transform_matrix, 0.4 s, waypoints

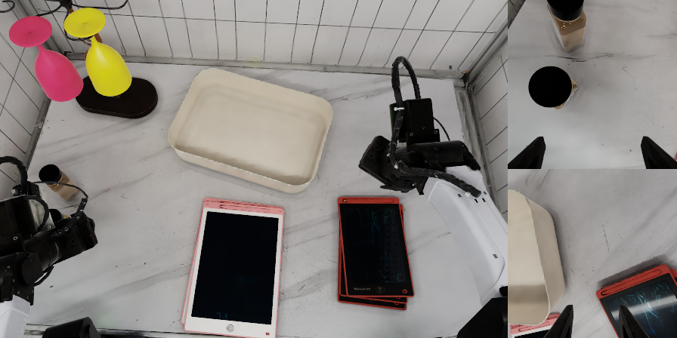R 378 -243 156, 41 7 -91, -42 -87 -26, 40. L 207 356 134, 51 8 -86, 41 -90 16, 84. Camera 14 -3 877, 43 1 -90, 5 -100 1
right matrix: 0.809 -0.424 0.406 0.378 -0.492 -0.868 0.073 -0.243 0.322 -0.259 -0.911 0.156; gripper: 0.040
left matrix: 0.761 0.406 0.505 0.207 0.428 -0.900 0.079 0.356 0.487 0.156 -0.859 0.134; gripper: 0.084

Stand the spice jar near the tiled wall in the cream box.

right matrix: 0.814 -0.424 0.398 0.378 -0.489 -0.869 0.075 -0.242 0.314 -0.256 -0.914 0.154
left matrix: 0.731 0.473 0.492 0.204 0.395 -0.881 0.261 0.405 0.557 0.004 -0.831 0.132; gripper: 0.085
